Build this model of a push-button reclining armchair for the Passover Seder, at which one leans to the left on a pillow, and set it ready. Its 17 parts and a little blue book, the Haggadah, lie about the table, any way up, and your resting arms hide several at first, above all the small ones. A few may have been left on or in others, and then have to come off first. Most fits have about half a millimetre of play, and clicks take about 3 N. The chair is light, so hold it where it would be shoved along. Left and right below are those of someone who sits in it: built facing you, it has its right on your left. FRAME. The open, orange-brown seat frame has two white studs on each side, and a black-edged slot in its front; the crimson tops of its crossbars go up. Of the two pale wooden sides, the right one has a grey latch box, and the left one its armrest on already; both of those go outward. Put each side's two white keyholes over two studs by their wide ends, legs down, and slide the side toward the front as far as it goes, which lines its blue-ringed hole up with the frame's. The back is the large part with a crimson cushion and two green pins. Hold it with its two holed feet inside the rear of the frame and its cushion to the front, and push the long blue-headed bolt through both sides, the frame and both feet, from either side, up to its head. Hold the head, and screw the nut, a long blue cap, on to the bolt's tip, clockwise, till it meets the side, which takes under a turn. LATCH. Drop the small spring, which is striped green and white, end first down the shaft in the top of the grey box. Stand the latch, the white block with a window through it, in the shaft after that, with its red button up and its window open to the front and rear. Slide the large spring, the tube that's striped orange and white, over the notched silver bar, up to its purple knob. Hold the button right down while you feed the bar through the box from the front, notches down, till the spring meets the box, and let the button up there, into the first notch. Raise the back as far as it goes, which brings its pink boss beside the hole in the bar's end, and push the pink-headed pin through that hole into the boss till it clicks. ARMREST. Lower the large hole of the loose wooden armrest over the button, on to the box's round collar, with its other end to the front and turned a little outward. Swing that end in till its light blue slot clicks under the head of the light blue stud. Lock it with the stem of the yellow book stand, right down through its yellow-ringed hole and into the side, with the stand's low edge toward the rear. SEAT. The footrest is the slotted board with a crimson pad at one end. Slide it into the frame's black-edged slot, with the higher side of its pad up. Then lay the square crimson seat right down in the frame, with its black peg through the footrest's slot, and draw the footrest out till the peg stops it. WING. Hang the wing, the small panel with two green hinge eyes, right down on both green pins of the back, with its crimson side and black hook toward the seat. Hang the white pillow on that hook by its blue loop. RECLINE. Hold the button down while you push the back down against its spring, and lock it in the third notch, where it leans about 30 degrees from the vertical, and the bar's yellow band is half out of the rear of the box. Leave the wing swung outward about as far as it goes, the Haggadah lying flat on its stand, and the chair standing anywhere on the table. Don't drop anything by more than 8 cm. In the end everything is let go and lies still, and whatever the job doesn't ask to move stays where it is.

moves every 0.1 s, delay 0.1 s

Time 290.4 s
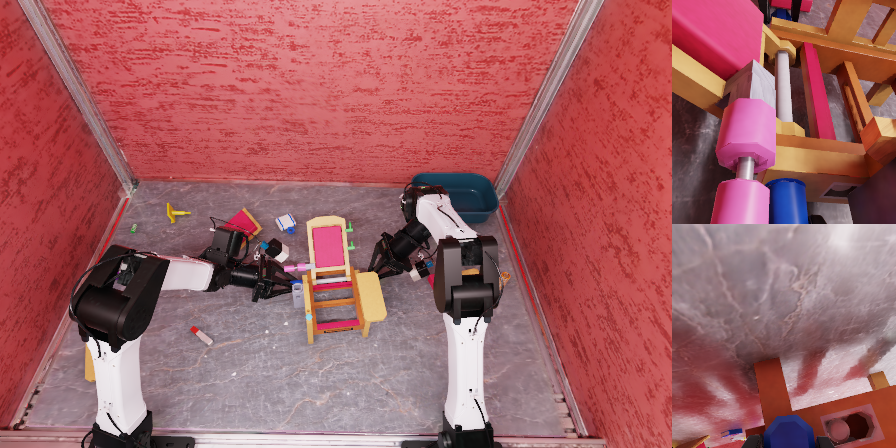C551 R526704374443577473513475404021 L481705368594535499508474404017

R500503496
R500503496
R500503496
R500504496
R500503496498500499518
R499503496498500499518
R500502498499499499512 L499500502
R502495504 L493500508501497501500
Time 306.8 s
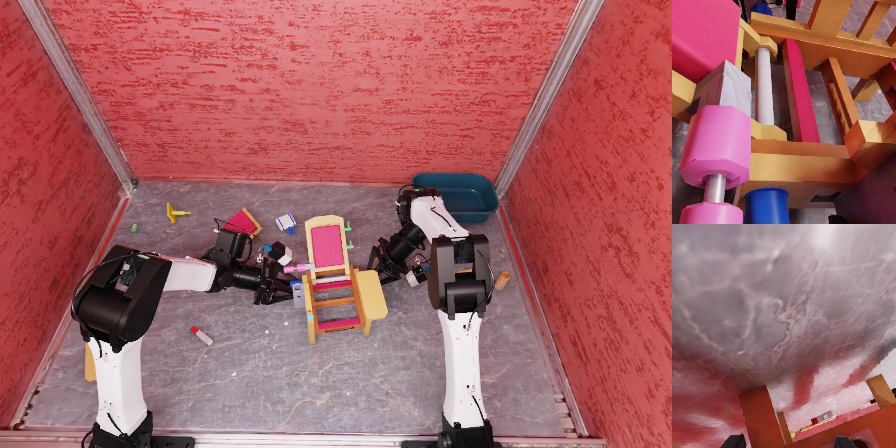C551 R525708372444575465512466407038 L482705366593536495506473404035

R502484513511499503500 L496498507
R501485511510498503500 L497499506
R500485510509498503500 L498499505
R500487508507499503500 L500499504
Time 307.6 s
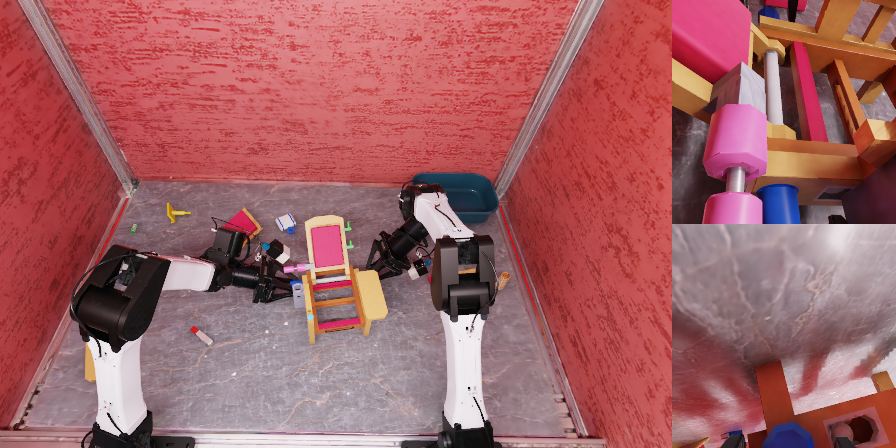C551 R525705375443577471514475404038 L481705367594535497507474404035

hold
hold
hold
hold
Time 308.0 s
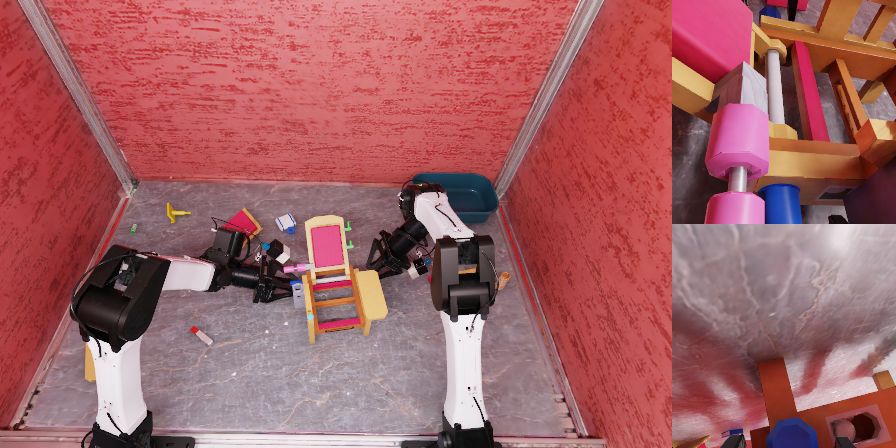C551 R525704375443577472514475404038 L481705367593535497507474404035

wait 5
R500502499
R504495499 L493496500
R509489500 L485493501
R518486500502499497500 L475488500
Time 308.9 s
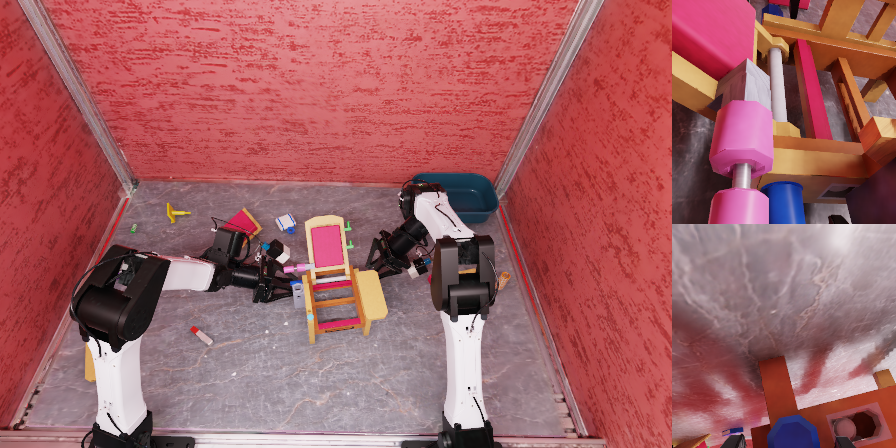C551 R525704376443577472514476404038 L480705367593536498508473404035

R526487498503498495500 L469481498
R536493496507496490500 L466472494
R543495497511494486500 L466466492501503499500
R534496496509494487500 L478473489500504498500
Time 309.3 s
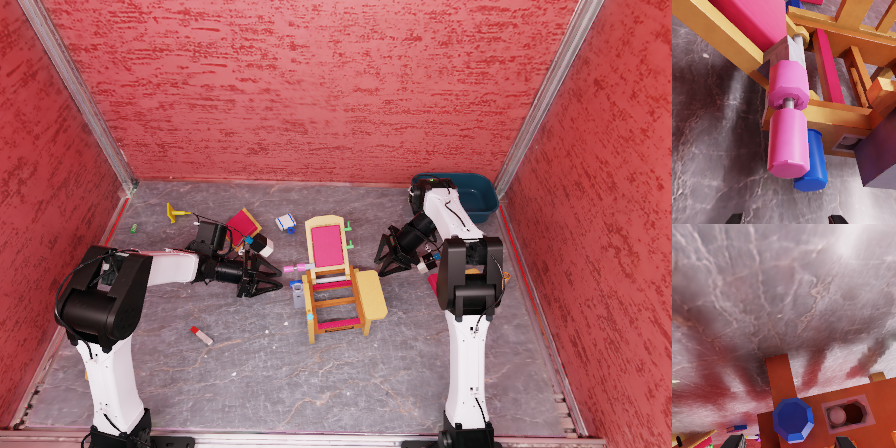C551 R532701377446580475514479403038 L470702370593538501512474404035

R533500499509494487500 L495468488497502500500
R533506500509493486500 L508463487493501502500
R537508500510493485500 L514454491492499505500
R532506500508495487500 L513461494494498504500
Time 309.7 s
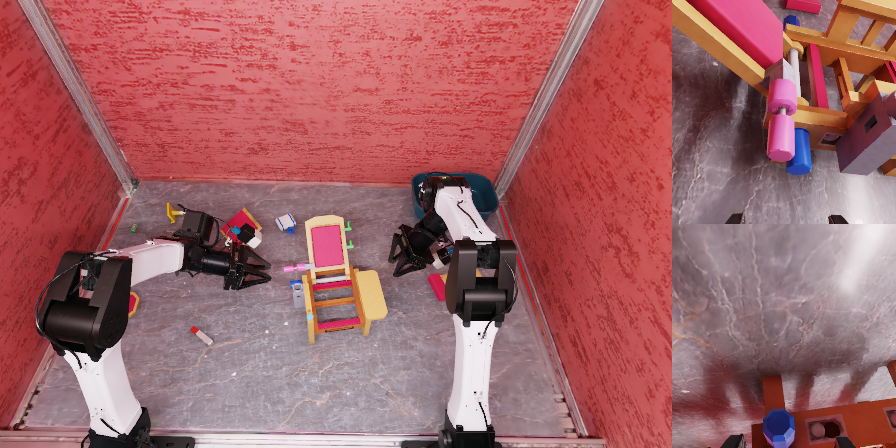C551 R541700376456587480517486402038 L466693370592539502513473404035

R538503503511494485540 L515466493490492506500
R544504504513493482540 L518472492486487508500
R539504503511494483523 L516477493487488508500
R544503504511494481500 L517474497489485506500
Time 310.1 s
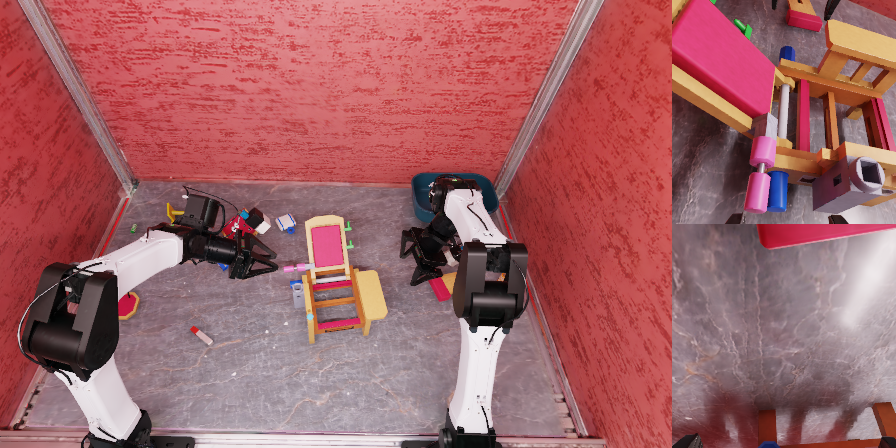C551 R550701376467593485520492402077 L471682369589545505520469407035

R548503506512493479500 L515474500489481505500
R542504504509494481500 L512480500490482504500
R547502504510494479500 L515476501492481501500
R550502505511494478500 L517475503493479499500
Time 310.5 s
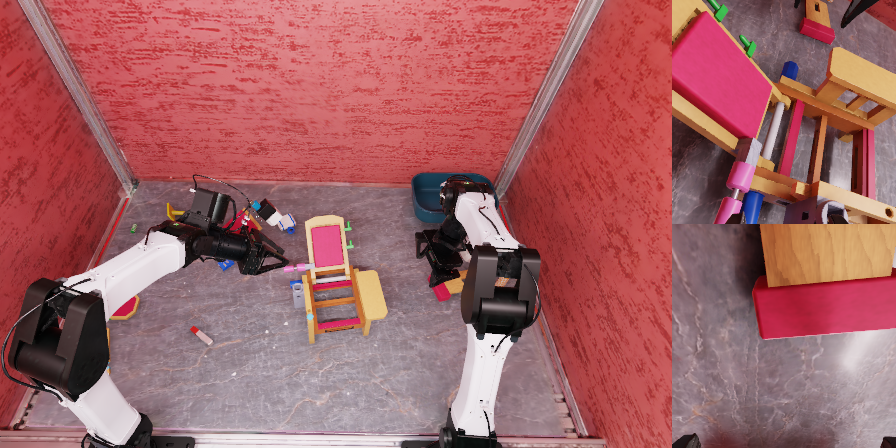C551 R561701376482598492524496403079 L476675368585551513536462415035

R542502503509495481500 L513479503495482498500
R544500506508495480500 L514477503495480495500
R545500508509495479500 L514478503494477493500
R543504506507496480500 L516476502493475490500
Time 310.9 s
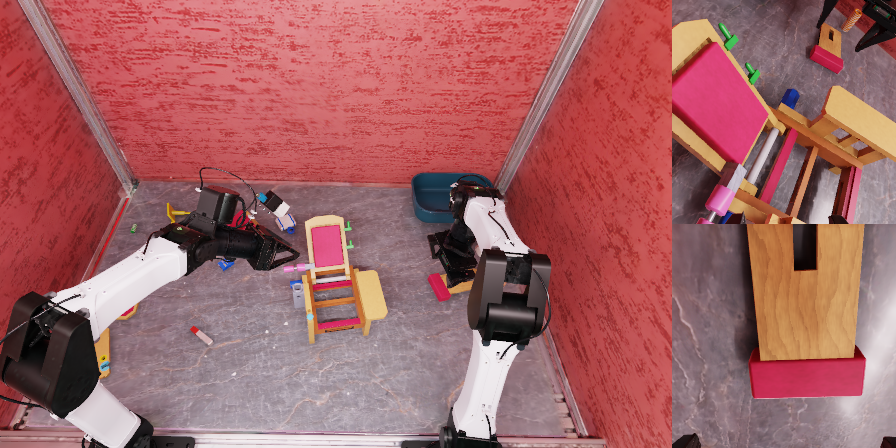C551 R572701376498600498527499404079 L482669368582551524549456425035

R540507504506497481500 L519472502494475487500
R530511506505498485500 L517470503495475484540
R522515505504498489500 L515470505495475482540
R516510505504499492500 L513471504495476480534
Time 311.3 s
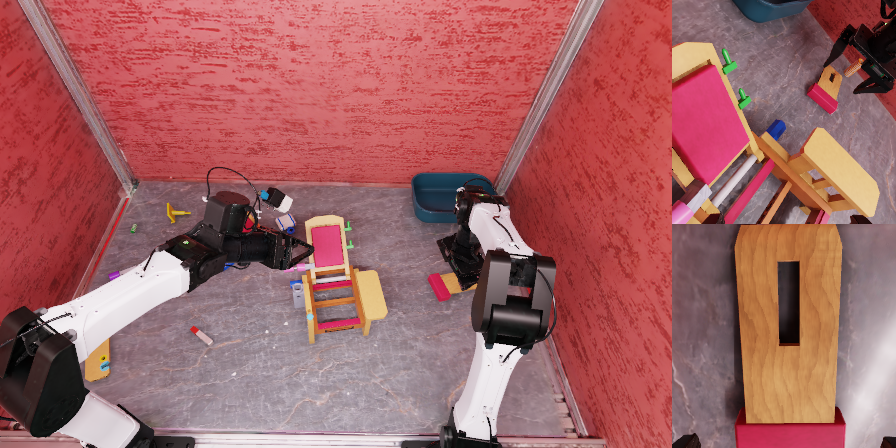C551 R580705376510600501530498405079 L488662366580546538559445440064

R513505504503499494500 L512469504496478478515
R512502504503500494500 L511468503496479476508
R511501502502500494500 L511466502496480475500
R510501501501500495500 L511465501496482474500
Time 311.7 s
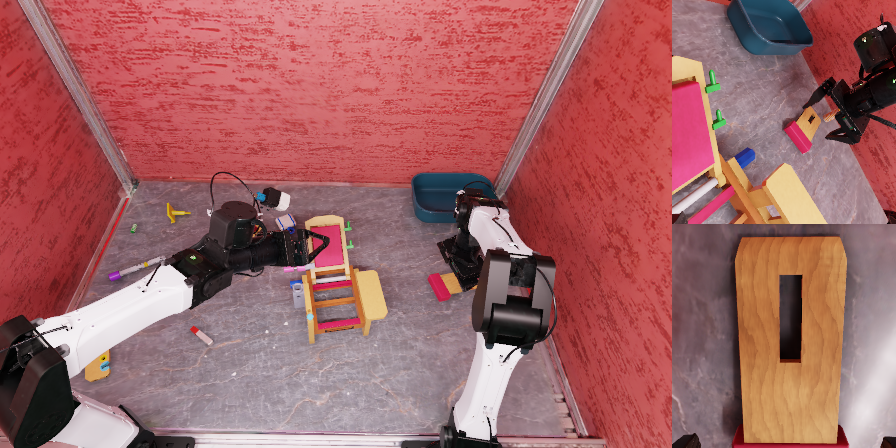C551 R581706376511599503531499405079 L493657365579535550558431457088

R510501500501500495500 L510465500496483473500
R508501500501500496500 L508466500496484472500
R506500500501500497500 L507467499496485472500
R503498501 L506467498496486471500
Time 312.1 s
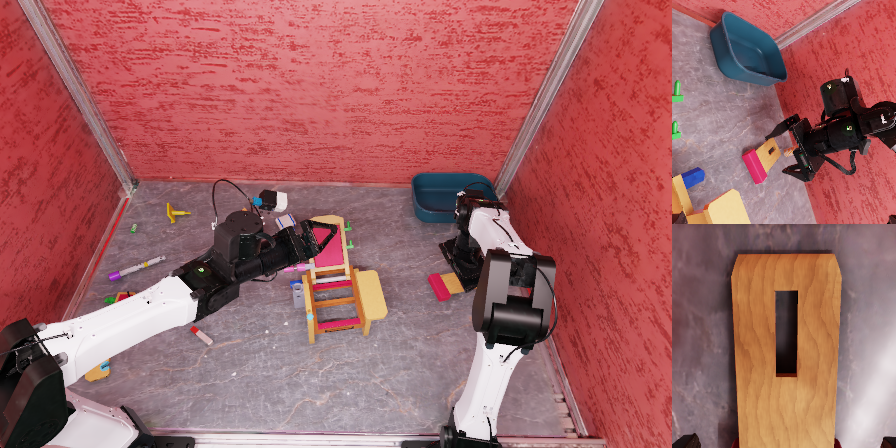C551 R583707376515599503531498405079 L498650364577522560546416471088

R501497501 L505467497496487471500
R500498500 L504468496496489470500
L503469495496490470500
L503473494495491470500
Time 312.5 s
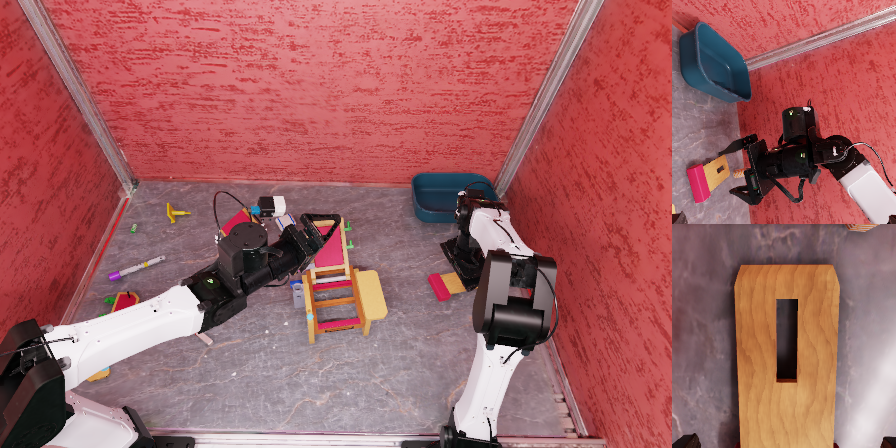C551 R584706377516599504531499405079 L501644363574508567527405482088

L503476494495492470500
L502481493495493469500
L501486494494493470500
L500498493493494470500
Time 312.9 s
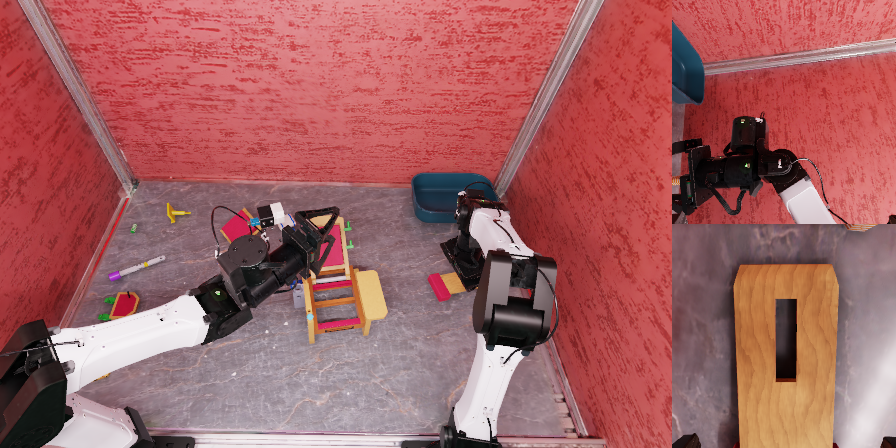C551 R584706376516599504531499405079 L503638360570494571501401490088

L499507492493495471500
L497515492494496474500
L496514493495497477500
L495508493497498480500
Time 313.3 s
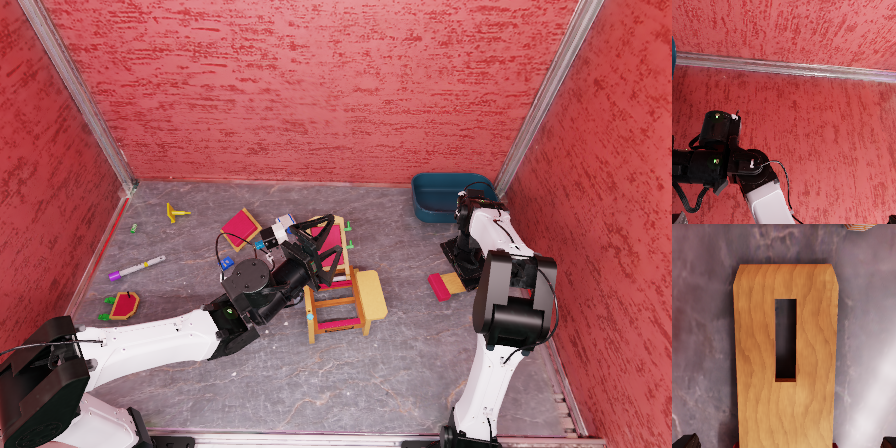C551 R584706376516599504531499405079 L504641358565485574480402498088

L495501495499498485500
L496501494500499488500
L497504495500499490500
L498509494499499491500
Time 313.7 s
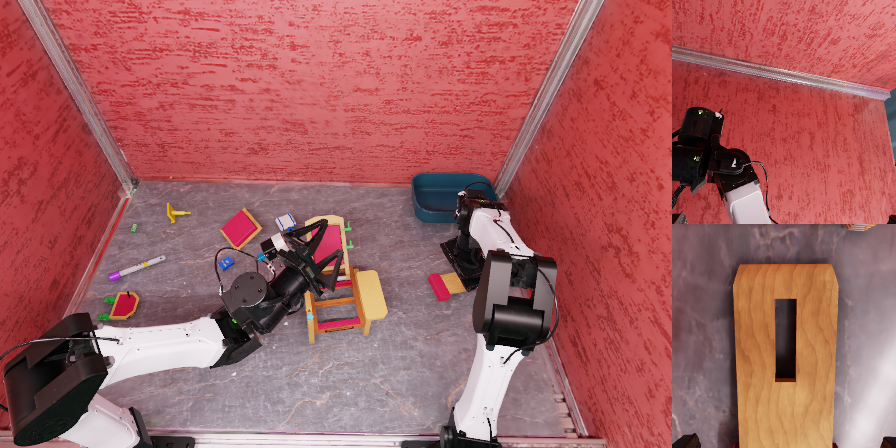C551 R584707376516599504531499405079 L503643356561478576465406501088

L499511494498499492500
L498510494498500492500
L497510494498500492500
L498509495499500494500
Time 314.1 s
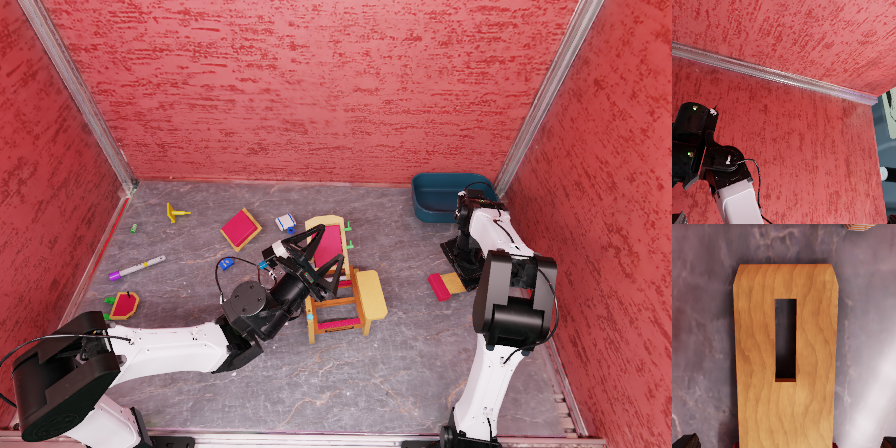C551 R584707376516599504531499405079 L502645355559475577458409503088

L499507496499500496500
L500505496
L500505497
L501506497
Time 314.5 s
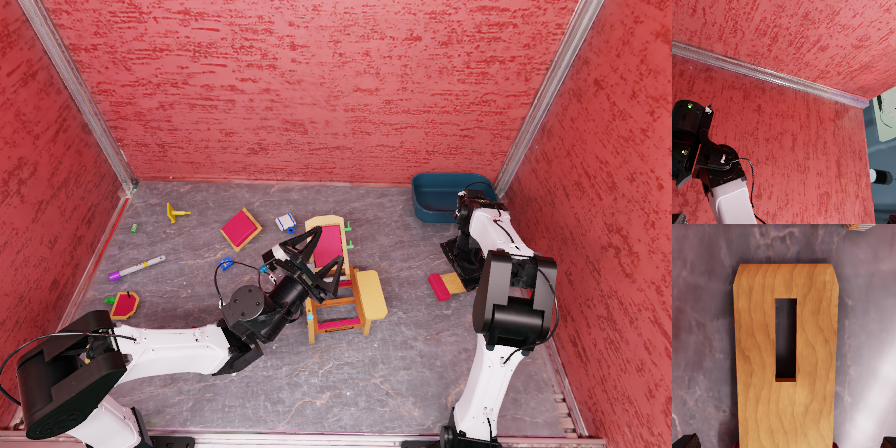C551 R583707376516599504531499405079 L502645355558474577455411503088

L501507497
L501506498
L500504499
hold
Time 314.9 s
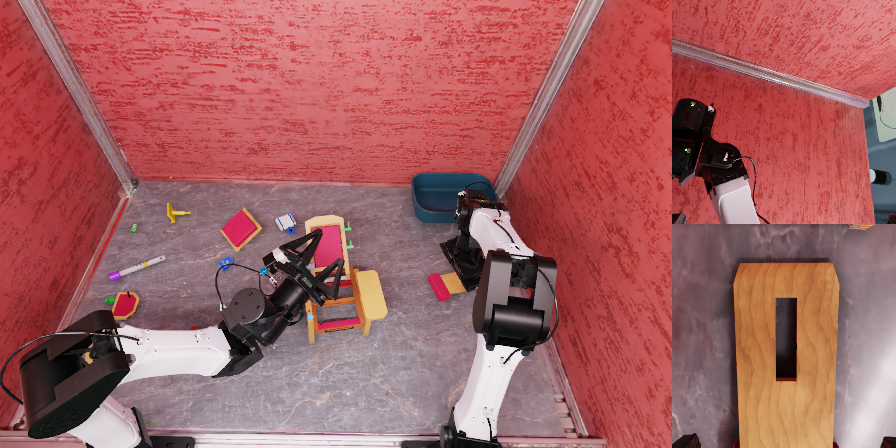C551 R583707376516599504531499405079 L502647354558474577454411504088

hold
hold
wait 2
R501509501
R502516503
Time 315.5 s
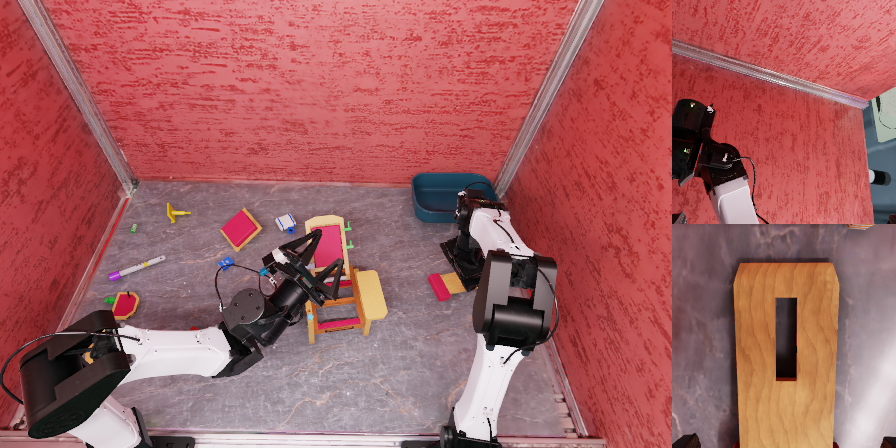C551 R583707376516599504531499405079 L502647354558473577454411504088

R502516503
R503518504
R503520504
R503522502
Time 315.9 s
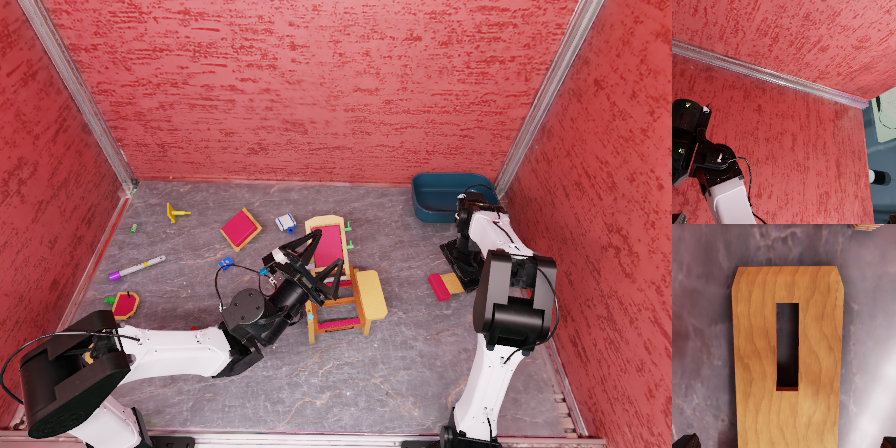C551 R584709377516599505531500405079 L502647354558473577454411504088

R502521502
R502518502
R501517502
R502518502
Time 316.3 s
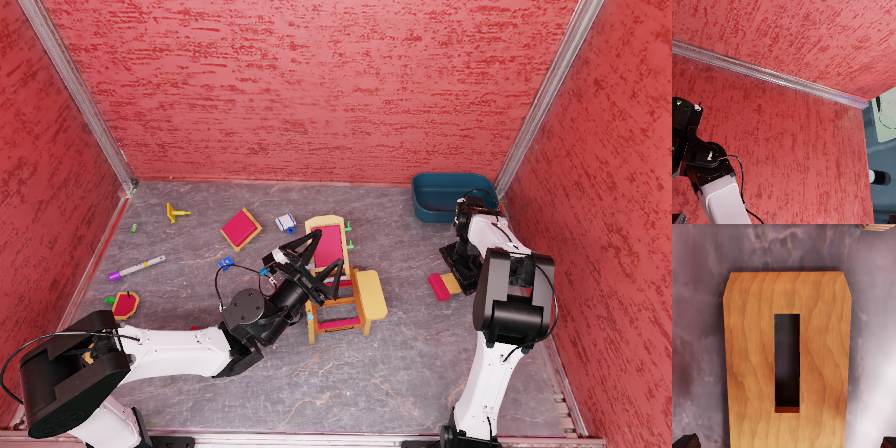C551 R584712377516599505530500405079 L502647354558473577454411504088

R502519501
R502516501
R501513500
R500510501
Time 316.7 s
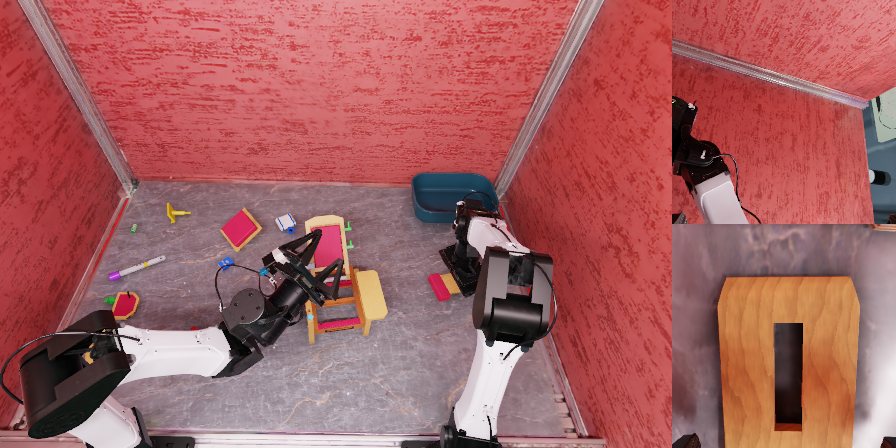C551 R585715377516599505530500405079 L502647354558473577454411504088

R500510500
R500510499
R500510499
R500509499
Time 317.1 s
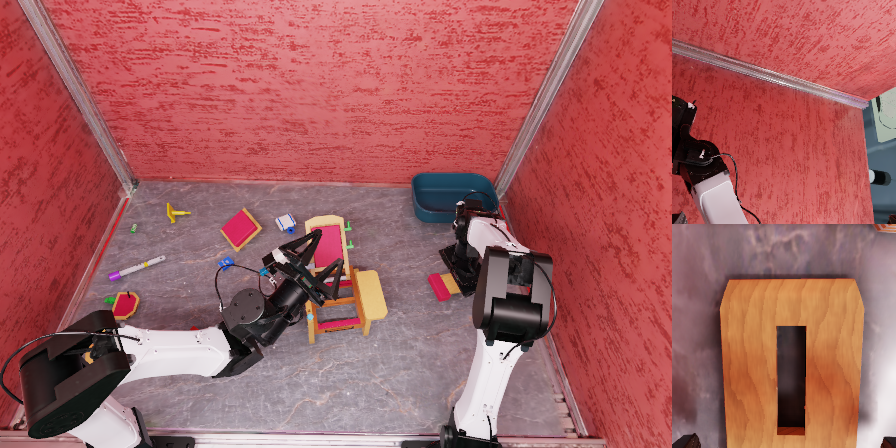C551 R585715378516599505530500405079 L502647354558473577454411504088

R500506499
R500502500
hold
R500500500500500500466
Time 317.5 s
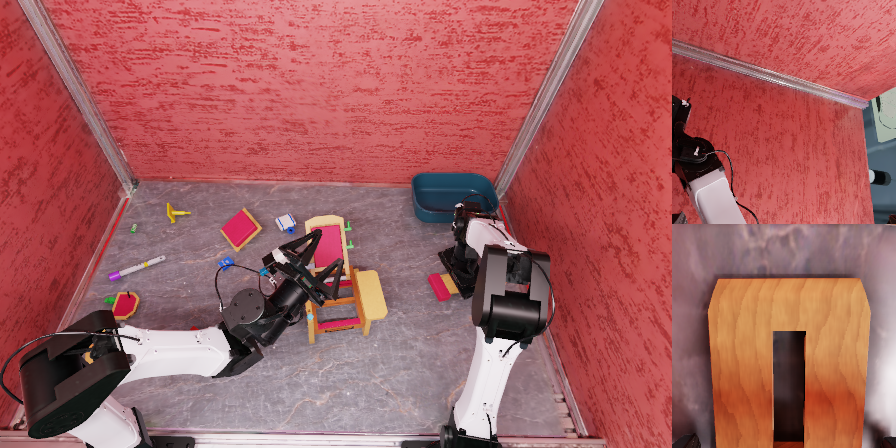C551 R585717377516599504531499405079 L502647354558473577454411504088

R500500500500500500466
R500500500500500500481
R500500500500500500490
R500500500500500500490
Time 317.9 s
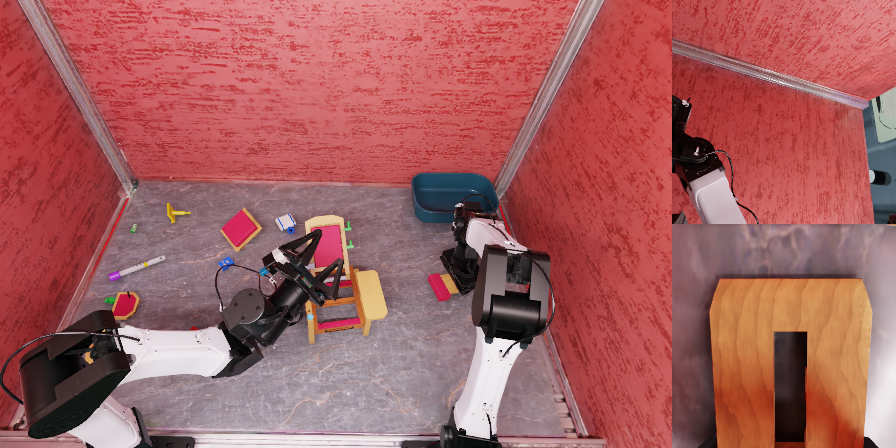C551 R585717377516599504531499405055 L502647354558474577454411504088

R500500500500500500490
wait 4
R500492500 L497501495
R500485500 L494503491
R494474500501498502490 L495500494
R488464502503497504490 L495491498502499498500
R476456503507493508490 L498483504503499497500
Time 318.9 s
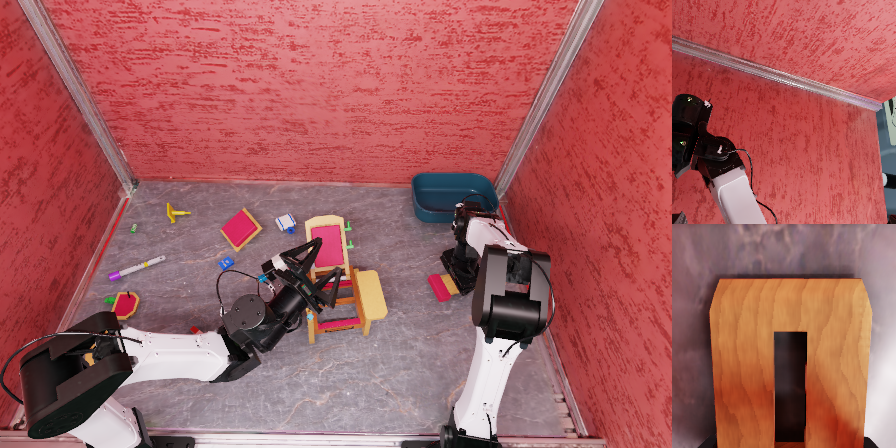C551 R584717377515599502531497405055 L502651353559478578458410506088

R467450503510490511490 L500482508503499497500
R472456504510492509490 L501481507503499497500
R467458503510490510490 L500483506503499497500
R464462501510489512490 L499488505503499498500
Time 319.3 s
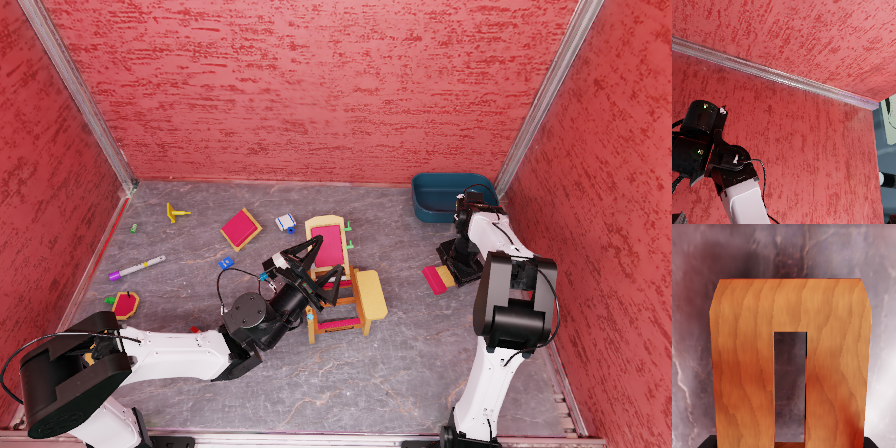C551 R578707377506599509537506407055 L502650353559476577456410506088

R466466500509489512490 L499490505502499498500
R463462500511488513490 L499490505502499498500
R460460500511486514490 L498489505502499498500
R464464499510488512490 L498490504
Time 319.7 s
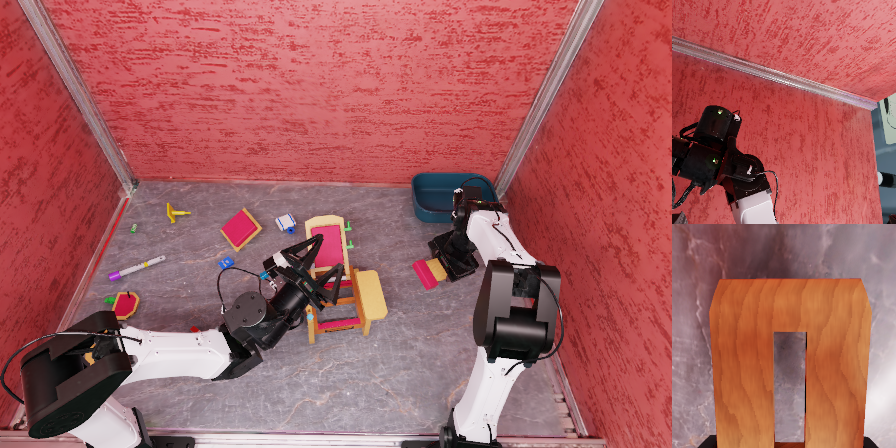C551 R570702378496599515543515411055 L502649353559476577456410505088

R461462499511487513490 L499493502
R460460498511486514490 L500496500
R465463498511487513490 L500497500
R462461497511486513490 L500498499
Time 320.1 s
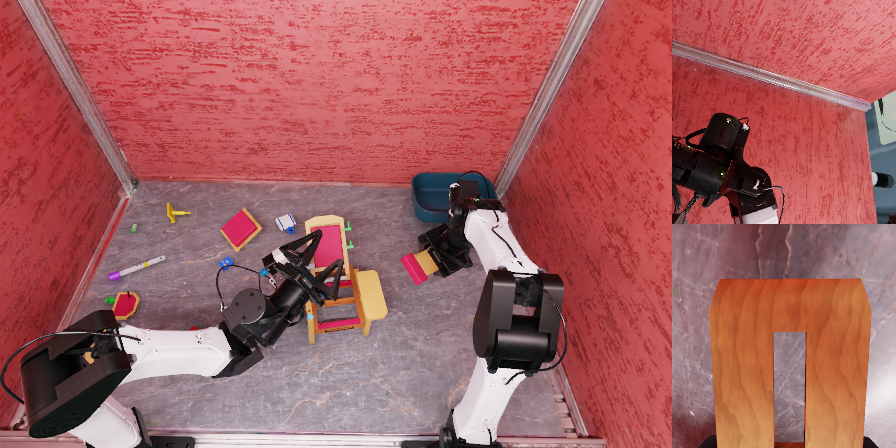C551 R561695378483596521551527418055 L502647354557474578455411504088

R460458497512485514490
R463461497511487513490
R461457498513486514490
R460454498514485515490
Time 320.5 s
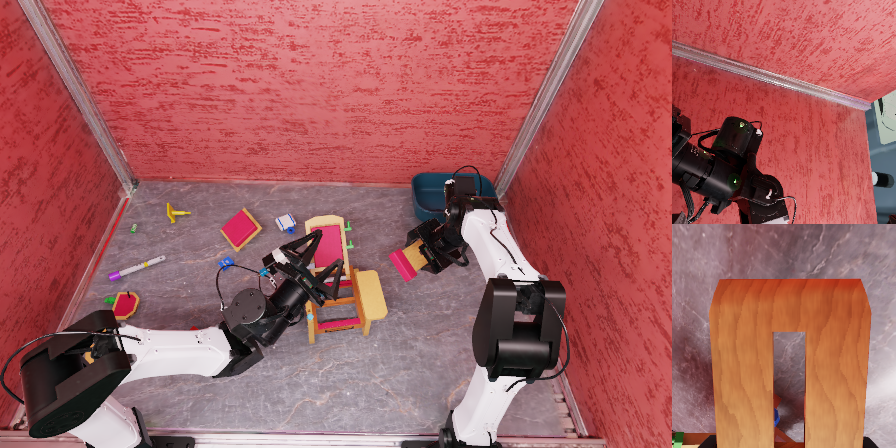C551 R550688378468591525556540428055 L502647354557474578455411504088

R465457499513487513490
R462453500514486514490
R460449501516484515490
R464451502516486513490
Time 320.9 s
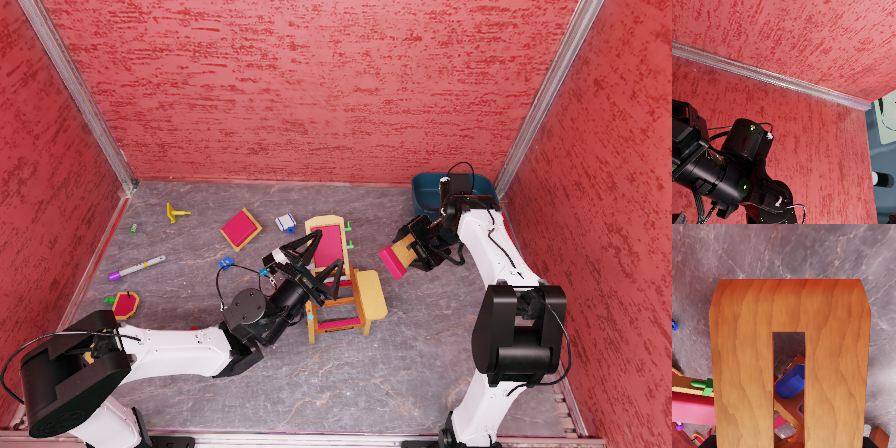C551 R542682377455586526559550436055 L502647354557474578455411504088

R462448500517485514490
R460445500517484515490
R465448501516486514490
R462446500517485515490
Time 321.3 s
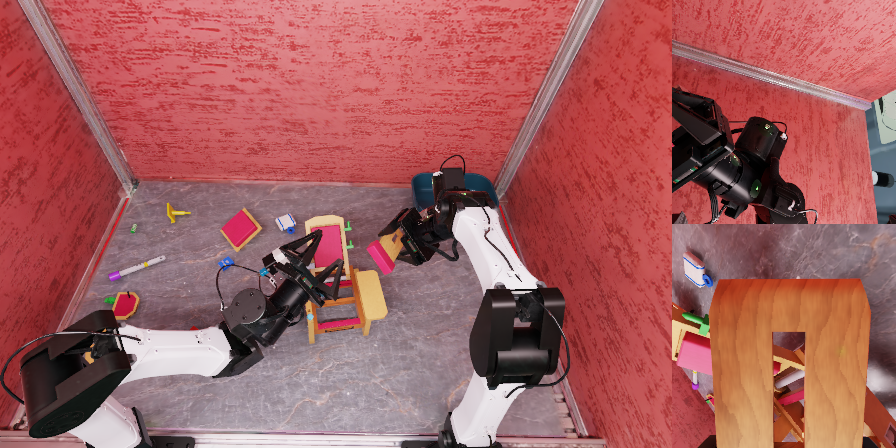C551 R534677377445579526560559446055 L502647354558474578455411504088

R460447497517484516490
R466452496515486514490
R463448497517484516490
R463447497517484516490
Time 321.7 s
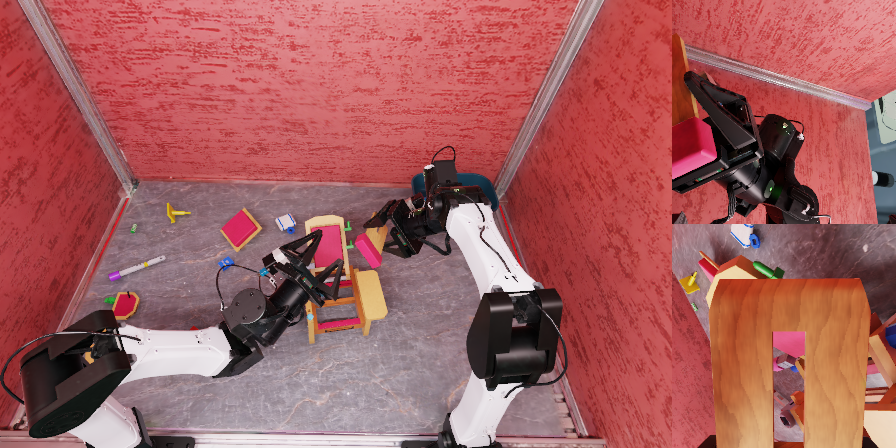C551 R524669377434571524559569459055 L502647354558474578455411504088

R468451497516486515490
R469454497515486514490
R472460497513487513490
R473461498513488512490
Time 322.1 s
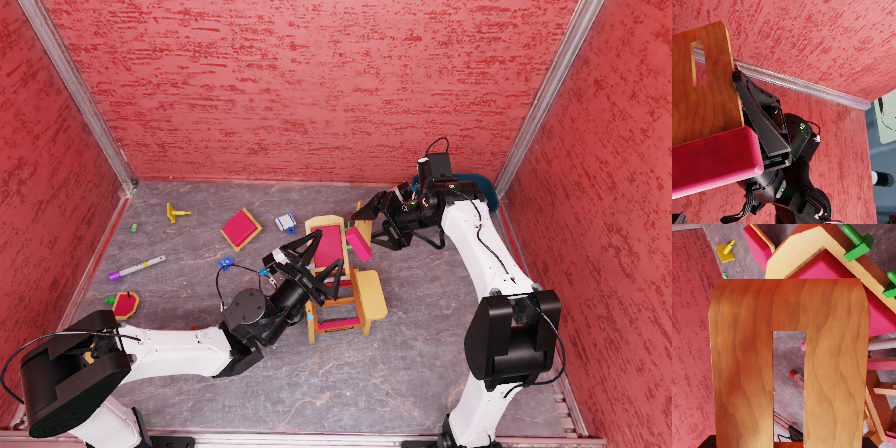C551 R516660377423560522555579473055 L502647354558474578455411504088

R478468499511490510490
R481473499509491509490
R483475499509492508490
R483474499509492508490
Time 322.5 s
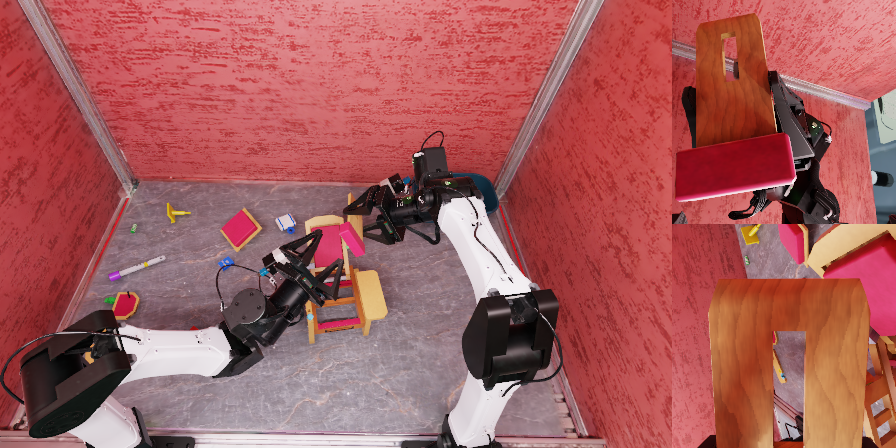C551 R511656377419555520551583480055 L502647354558474578455411504088

R482473498509492508490
R484474499509493508490
R485475499509493508490
R485475499509493508490
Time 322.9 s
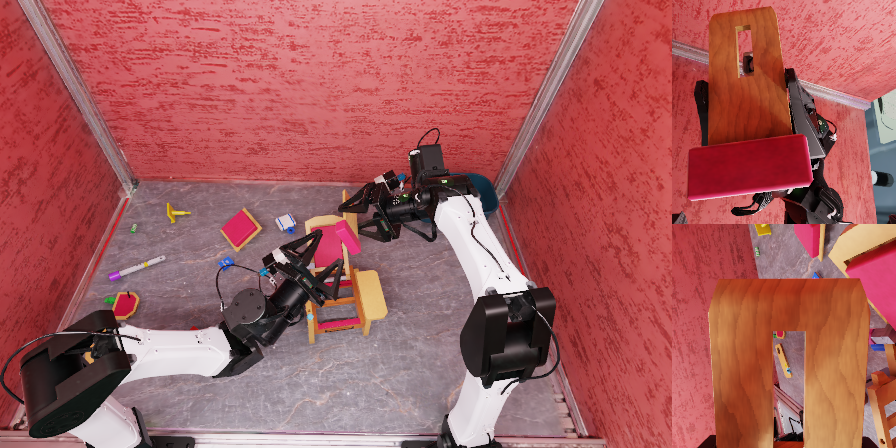C551 R509654377417552518550585484055 L502647354558474578455411504088

R485476499508493507490
R487477499508494506490
R489478499508495506490
R491480498507495505490
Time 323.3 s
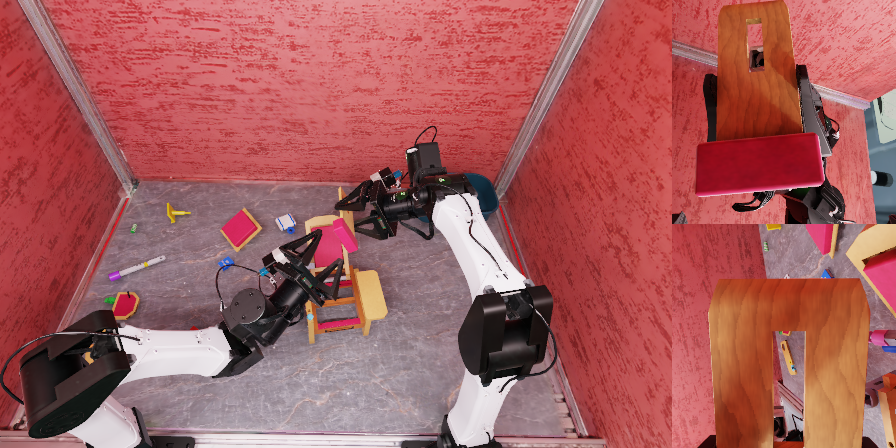C551 R507652377415550517548587487055 L502647354557474578455411504088

R492481499507496505490
R492481498507496505490
R492482498506496505490
R493483498506496504490
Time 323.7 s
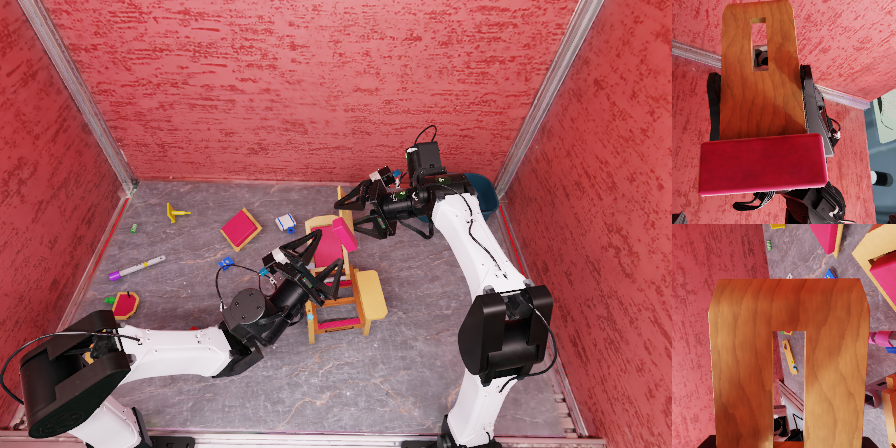C551 R506651377414548516547588489055 L502647354557474578455411504088

R495486499505497503490
R498491500503499502490
R500498500
hold
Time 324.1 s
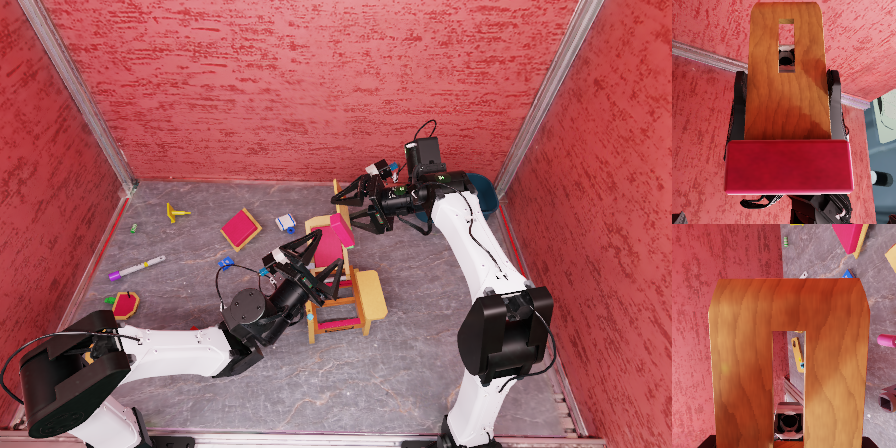C551 R504647377412545516544589495055 L502647354557474578455411504088

hold
R501501498
R501501498
R501501498
R501501498
hold
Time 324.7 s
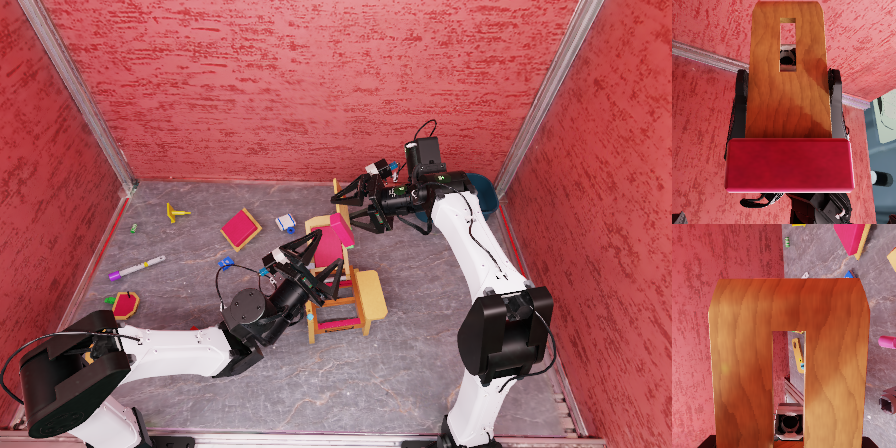C551 R504647377412544516544590495055 L502647354557474578455411504088

hold
hold
R501498499
R501498499
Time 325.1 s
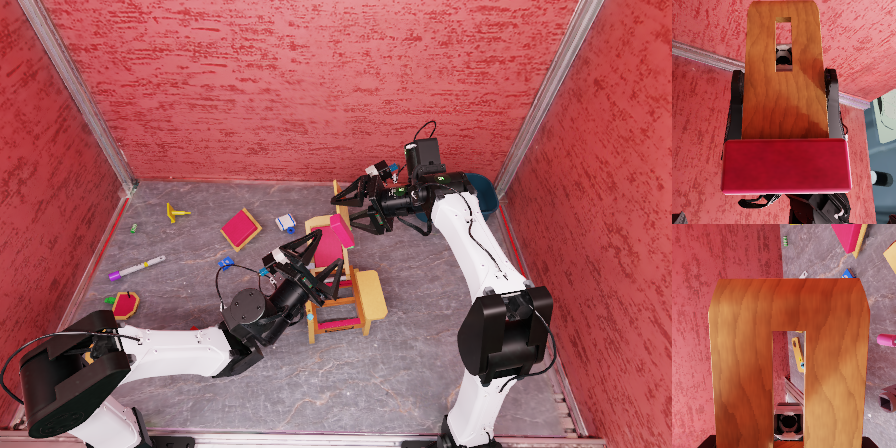C551 R504648377412545516544589494055 L502647354557474578455411504088

hold
hold
hold
hold
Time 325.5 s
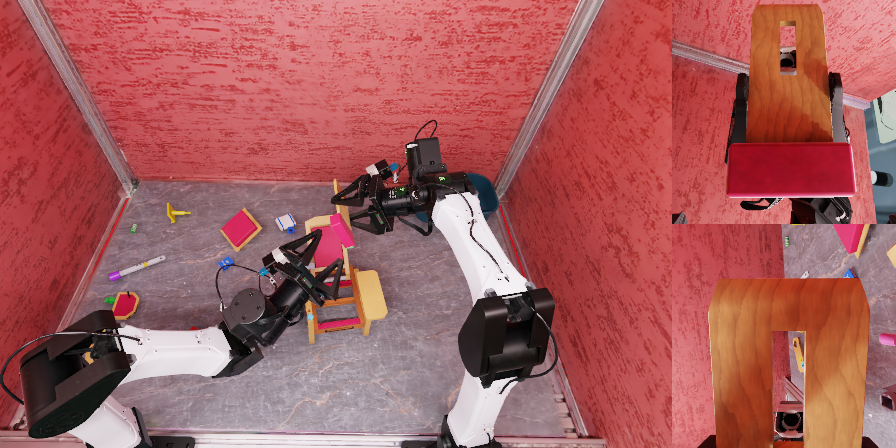C551 R505647377412544516544590494055 L502647354558474578455411504088

hold
L505496507
L509494512500499500500
L510493513
L512496517
L512505518498499503500
L513509519497499504500
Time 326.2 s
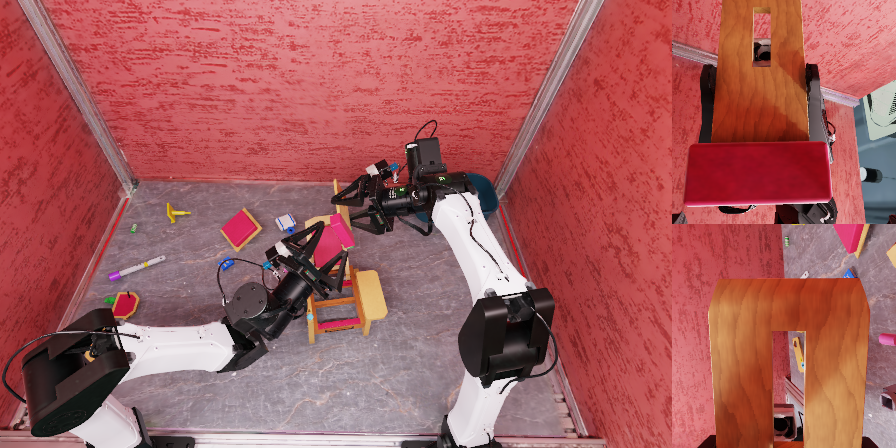C551 R505647377412544516544590494055 L503642356556470577452412502088

L512509517497499504500
R498501498 L511507515498500503500
R497500496 L511506515
R495500494498498501490 L511505515
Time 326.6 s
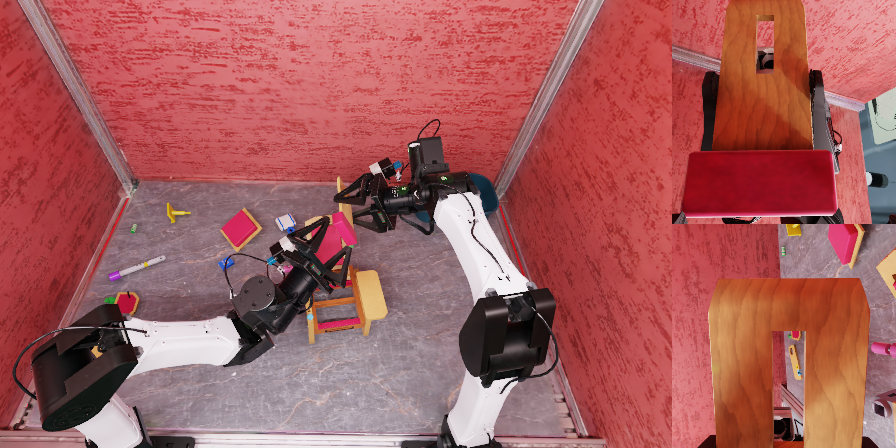C551 R506647378413545519545589495055 L505642358556472578453412502088

R495500493497497501490 L512503516
R494500492496497501490 L511503514
R494500490495497502490 L510502512
R493500489494497502490 L509502511
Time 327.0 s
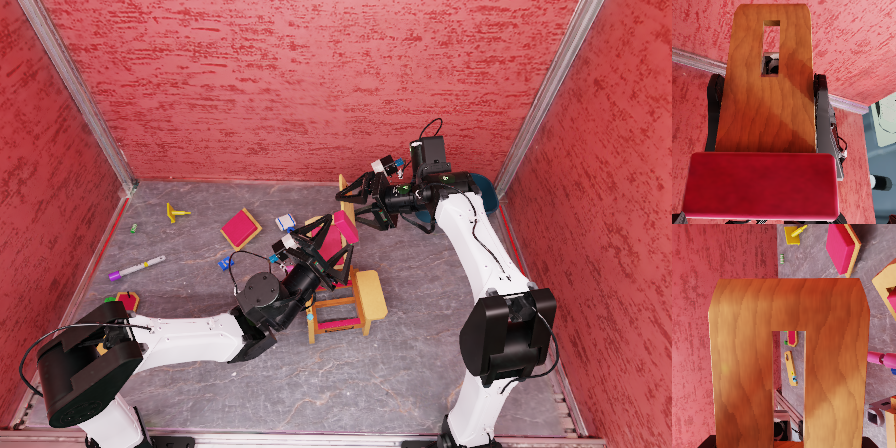C551 R507647380414546522547588498055 L506643360556473578454411502088

R492500488494497502490 L508501510
R492500488493497502490 L508502510
R492500488493496502490 L508501510
R492500488493496502490 L508501510
R492500488493497502490 L508501510
R492499489494497503490 L508501510
R492499489494497503490 L508501510
R492500488493497502490 L508501510
R492500488493497502490 L508501509
R492500488493497502490 L508501509
R492500488493497502490 L508501509
R492500488493497502490 L508501509500501500473
R492500488493497502490 L508501509500501500473
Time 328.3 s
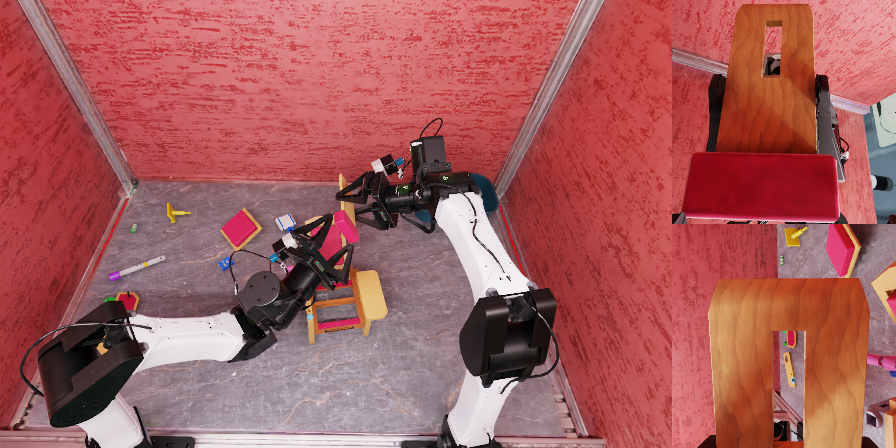C551 R507647380414546522547588499055 L507644361557474578455411503082

R493500488493496502490 L506497509500500499485
R492500487493496503490 L503494508
R492500487493496503490 L503495507
R492500487493496503490 L503495507
